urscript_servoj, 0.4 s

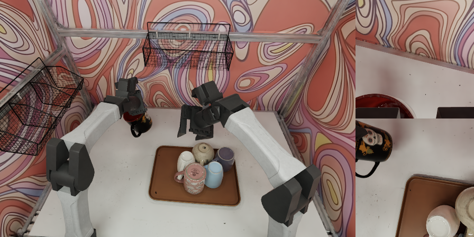R joints 33 110 119 -63 -9 30, 354 -20 234, 40 45 -80, 18 -89 -41, 74. L joints -11 115 106 -29 -3 -24, 536 190 180, 77 -10 -62, 11 -95 29, 6. Camera -85 -11 790, 69 5 -72, 6 -100 -1
servoj([0.5734, 1.9238, 2.0768, -1.1017, -0.1618, 0.5302]) # right
rq_move(0) # right
servoj([-0.1913, 2.0042, 1.8415, -0.5137, -0.0456, -0.4246]) # left
rq_move(233) # left

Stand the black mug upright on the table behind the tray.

servoj([0.6455, 2.0654, 2.1632, -1.3304, -0.0385, 0.3784]) # right
servoj([-0.1130, 2.0828, 1.9268, -0.5516, -0.0978, -0.1999]) # left
rq_move(255) # left
